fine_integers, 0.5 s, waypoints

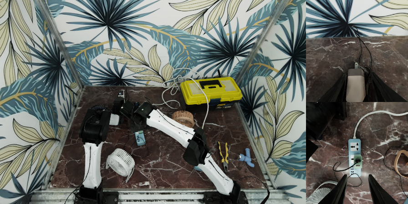R 331 110 123, 33 7 -94, 23 -97 1, 45. L 572 240 26, 88 -1 -48, -1 -100 0, 54. Camera -109 59 889, 62 -2 -78, -1 -100 2
33069,10999,12272,-30458,-3560,-5353,4483,57239,24023,2641,26958,-172,16058,5358

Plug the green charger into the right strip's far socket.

33069,10999,12272,-30466,-3558,-5367,4606,57997,22813,9303,27591,-1545,13688,5488
